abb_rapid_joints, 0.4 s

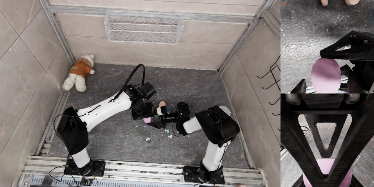R joints 27 112 31 71 -69 -9, 250 -11 118, -9 99 -6, 100 9 1, 59. L joints -46 101 87 -61 11 -52, 246 4 151, 3 -32 -95, 8 -94 33, 59. Camera -84 40 869, 55 1 -83, 5 -100 3
T_ROB_R: MoveAbsJ [26.7,111.8,31.4,71.3,-69.2,-8.9], vmax, fine, tool0;
T_ROB_R: g_MoveTo 58.9;
T_ROB_L: MoveAbsJ [-45.6,101.4,87.1,-60.5,11.1,-52.4], vmax, fine, tool0;
T_ROB_L: g_MoveTo 58.8;

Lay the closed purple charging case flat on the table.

T_ROB_R: MoveAbsJ [27.1,111.8,31.4,71.2,-69.2,-9.1], vmax, fine, tool0;
T_ROB_R: g_MoveTo 48.5;
T_ROB_L: MoveAbsJ [-45.9,101.7,85.7,-59.0,10.6,-53.9], vmax, fine, tool0;
T_ROB_L: g_MoveTo 60.1;
